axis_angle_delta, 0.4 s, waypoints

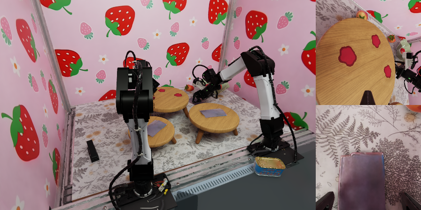R 497 -233 27, 57 19 -80, 32 -95 0, 89. L 394 125 201, 67 -50 -55, 4 -71 70, 0. Camera -410 397 612, 81 -30 -51, -35 -94 -1

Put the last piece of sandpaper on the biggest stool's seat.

right position: -0.5 0.4 -2.0; rotation: -0.41 0.79 0.46 0.3; gripper: 9.0
left position: 0.0 0.0 0.0; rotation: -0.11 0.99 -0.08 0.2
